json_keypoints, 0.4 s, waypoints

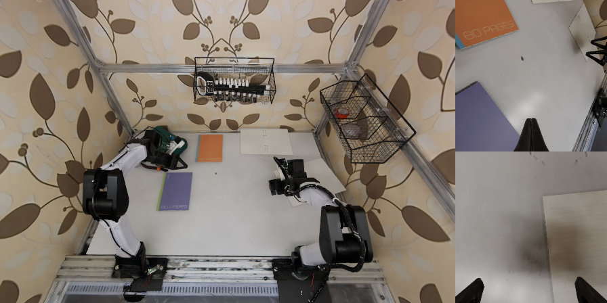R 334 -274 64, 51 12 -85, 21 -98 -1, 92. L 385 166 142, 13 -73 -67, -46 -65 61, 0. Camera -142 -38 884, 64 1 -77, 1 -100 -1
{"right": {"points": [273.0, -288.7, 166.6, 321.9, -219.4, 64.8, 345.6, -329.3, 63.4]}, "left": {"points": [368.7, 253.6, 222.5, 380.1, 159.6, 148.0, 389.2, 172.5, 135.8]}}

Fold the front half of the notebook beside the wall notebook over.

{"right": {"points": [289.9, -321.7, 169.3, 329.8, -257.9, 60.2, 361.8, -365.6, 67.0]}, "left": {"points": [368.4, 247.7, 212.8, 371.5, 151.0, 141.1, 380.3, 163.1, 127.9]}}
